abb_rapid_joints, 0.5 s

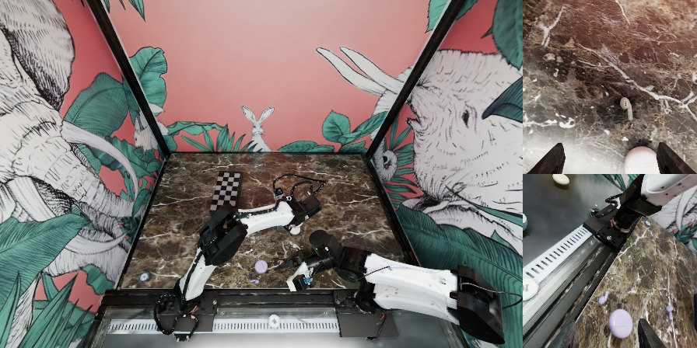R joints 57 57 22 -2 -40 -54, 55 -14 137, -21 86 -46, 80 42 43, 49. L joints -58 122 96 -53 -31 -77, 303 -36 83, 51 12 -85, 33 -94 7, 74. Camera -121 62 880, 63 -1 -77, -1 -100 1
T_ROB_R: MoveAbsJ [57.4,56.6,21.8,-1.9,-40.2,-54.4], vmax, fine, tool0;
T_ROB_R: g_MoveTo 49.0;
T_ROB_L: MoveAbsJ [-58.2,121.8,95.5,-52.7,-30.7,-76.5], vmax, fine, tool0;
T_ROB_L: g_MoveTo 73.7;

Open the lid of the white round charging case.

T_ROB_R: MoveAbsJ [60.4,56.4,19.2,8.2,-43.6,-68.7], vmax, fine, tool0;
T_ROB_R: g_MoveTo 48.4;
T_ROB_L: MoveAbsJ [-61.1,133.8,113.3,-67.7,-25.0,-84.8], vmax, fine, tool0;
T_ROB_L: g_MoveTo 73.4;
